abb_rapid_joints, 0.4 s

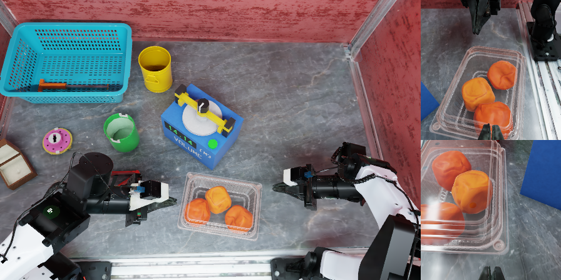R joints -17 83 41 -62 -59 -108, 202 -218 102, 12 85 -51, 99 -13 2, 0. L joints -35 54 32 -12 46 28, 150 49 182, 4 -91 -41, -100 -4 -2, 0. Camera 13 2 851, 39 -6 -92, -2 -100 6
T_ROB_R: MoveAbsJ [-16.9,83.2,40.7,-61.9,-58.9,-107.9], vmax, fine, tool0;
T_ROB_R: g_MoveTo 0.0;
T_ROB_L: MoveAbsJ [-35.3,54.1,31.7,-12.2,46.2,27.6], vmax, fine, tool0;
T_ROB_L: g_MoveTo 0.0;

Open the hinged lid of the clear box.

T_ROB_R: MoveAbsJ [-16.9,83.2,40.7,-61.8,-58.9,-107.8], vmax, fine, tool0;
T_ROB_L: MoveAbsJ [-29.6,53.2,31.1,-19.2,51.3,34.4], vmax, fine, tool0;
